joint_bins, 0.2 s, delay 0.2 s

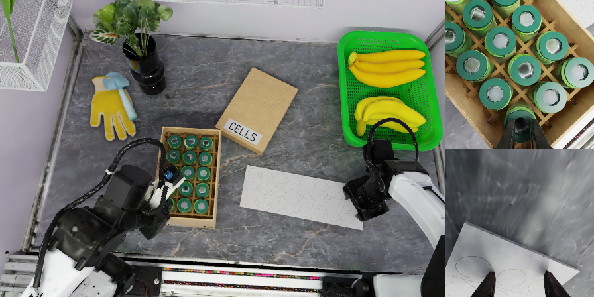R joints 2 90 47 -53 0 67, 218 -298 18, -9 0 -100, -91 -41 8, 49. L joints -28 47 49 -63 8 12, 168 190 167, 35 -33 -88, -67 -74 1, 17. Camera 43 53 901, 34 2 -94, 6 -100 0

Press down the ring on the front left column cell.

128 128 128 128 128 127 139 128 128 128 128 128 128 48
